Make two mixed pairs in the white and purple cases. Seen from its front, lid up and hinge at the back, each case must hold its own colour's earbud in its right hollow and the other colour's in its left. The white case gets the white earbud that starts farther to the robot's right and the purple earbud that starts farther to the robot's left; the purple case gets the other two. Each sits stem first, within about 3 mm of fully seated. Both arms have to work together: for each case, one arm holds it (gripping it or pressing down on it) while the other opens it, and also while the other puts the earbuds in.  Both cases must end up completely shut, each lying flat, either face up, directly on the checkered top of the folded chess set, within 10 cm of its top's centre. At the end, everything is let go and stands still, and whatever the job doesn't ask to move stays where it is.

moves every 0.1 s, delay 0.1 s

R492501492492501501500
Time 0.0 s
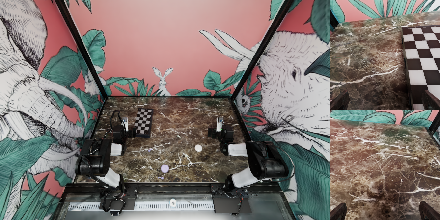C551 R585702378505548588600493498093 L430701378496544590599511499093

R483502484485502502500
R477500478479503503494
R477498476477506503494
R481506471472508503493
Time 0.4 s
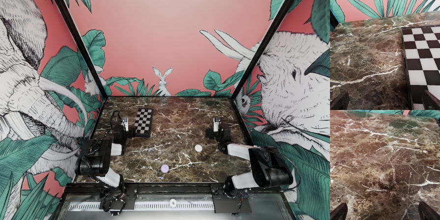C551 R578701374502558581600495501090 L430701378496544590599511499093

R483513465469508502500
R485514462468509502495
R485511461469509502500
R484508462470508501495
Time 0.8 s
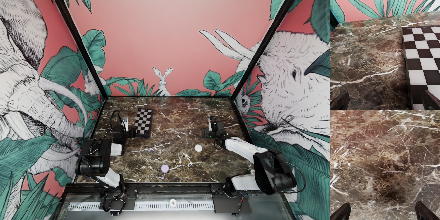C551 R570701367502577564600498499083 L430701378496544590599511499093

R483510461469508501500
R483511460469508500495
R482509460469508501500
R482507461471507501495
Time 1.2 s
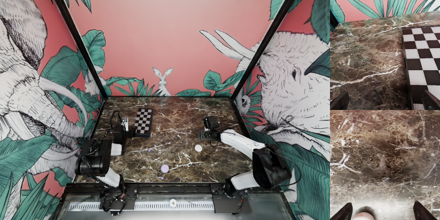C551 R562702360503591541600499495077 L430701378496544590599511499093

R484505464473506502500
R487504468477505501500
R493502475483504501500
R494501478486504500500
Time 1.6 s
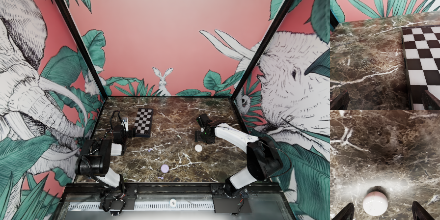C551 R557704353502598520600499491074 L430701378496544590599511499093

R494500481487503500500
R493499484488502500500
R493499486489502500500
R494499485489502500500
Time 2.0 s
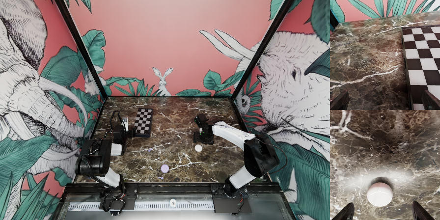C551 R554704349502599511599500489074 L430701378496544590599511499093

R494499485489502500500
R494499486489502500500
R496499488492501500500
R498499490494501499500
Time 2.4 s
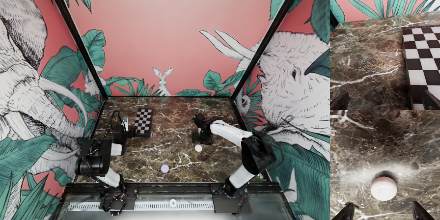C551 R552704347501600504599500487074 L430701378496544590599511499093

R500498491495501499500
R501498492496501499500
R501498493496500499500
R501498494496500499500
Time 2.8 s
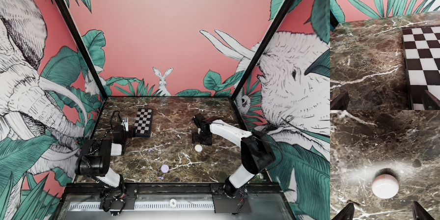C551 R552704346500600502599500487074 L430701378496544590599511499093

R501498495497500499500
R500499497
R501500497
R500501499
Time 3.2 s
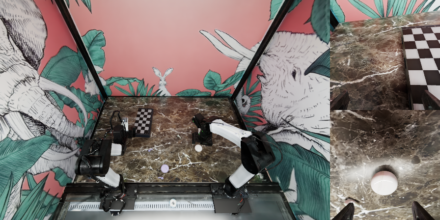C551 R552704345501600500599499487074 L430701378496544590599511499093

hold
hold
hold
hold
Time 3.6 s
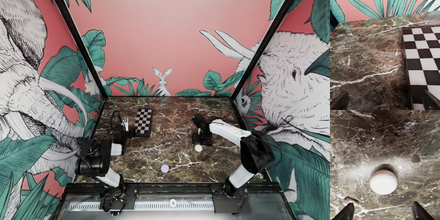C551 R552704345501600499599499487074 L430701378496544590599511499093

hold
R500510500
R500518499501501500500
R500520498
R502523496
R501521498500502500500
R501520498
